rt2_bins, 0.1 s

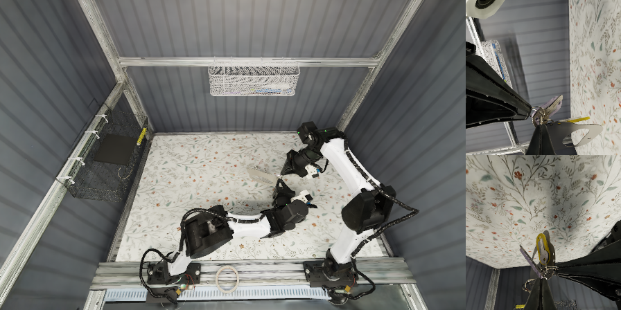R 328 -139 210, -3 51 -86, -99 8 9, 2. L 299 -123 190, 99 -6 -10, -10 13 -99, 2. Camera -104 78 900, 61 -1 -79, -2 -100 0

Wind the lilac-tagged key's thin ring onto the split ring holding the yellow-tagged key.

0 128 128 128 128 128 128 255 128 128 128 128 128 128 255
